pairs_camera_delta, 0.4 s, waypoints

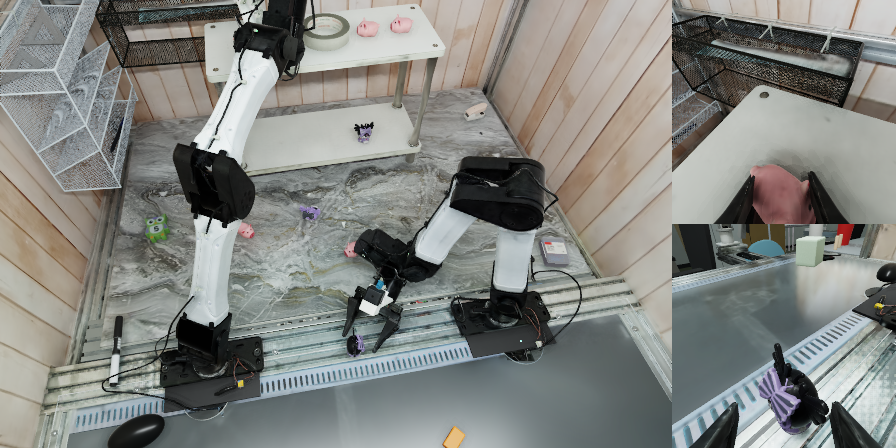R 50 229 813, -48 84 -27, -86 -39 31, 64. L -188 -383 848, -56 -40 72, 80 -48 36, 33. Camera 831, 0 -58 -81

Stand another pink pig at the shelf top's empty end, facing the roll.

R: position x=-9 y=+5 z=-14 rotation rx=-1.1 ry=-4.5 rz=-1.9 grip=+1 | L: position x=-11 y=-3 z=-8 rotation rx=+1.5 ry=-1.8 rz=-1.6 grip=-19
